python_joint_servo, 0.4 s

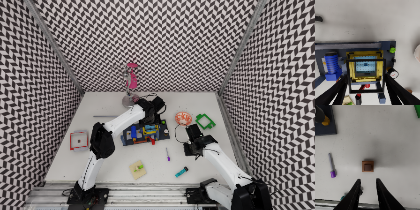R joints 18 65 41 -51 3 13, 212 -243 74, 26 3 -96, 9 -100 -1, 36. L joints -44 131 124 -73 -10 -52, 374 -10 105, 24 1 -97, 16 -99 3, 78. Camera -107 -60 880, 63 0 -77, 0 -100 -1
right.servo_j([0.316, 1.128, 0.716, -0.884, 0.047, 0.220])
right.gripper.move(0.036)
left.servo_j([-0.764, 2.282, 2.166, -1.269, -0.183, -0.909])
left.gripper.move(0.078)

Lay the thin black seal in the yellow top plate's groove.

right.gripper.move(0.037)
left.servo_j([-0.774, 2.292, 2.106, -1.210, -0.223, -0.926])
left.gripper.move(0.068)
